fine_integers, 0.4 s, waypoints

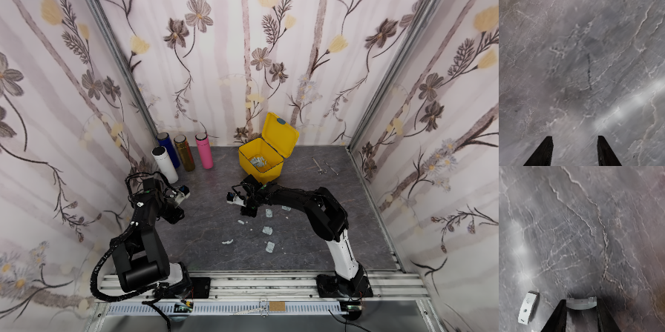R 313 81 19, 8 43 -90, 98 -19 0, 28. L 269 362 78, 28 -19 -94, -57 -82 0, 41. Camera -131 62 897, 63 -1 -77, -1 -100 1
31338,8090,1889,-21683,-17798,-5042,2811,26895,36236,7755,28646,-8933,5034,4119

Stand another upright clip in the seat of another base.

31239,4786,5844,-21963,-17590,-4984,2352,26940,33403,7536,28996,-8959,4074,4150
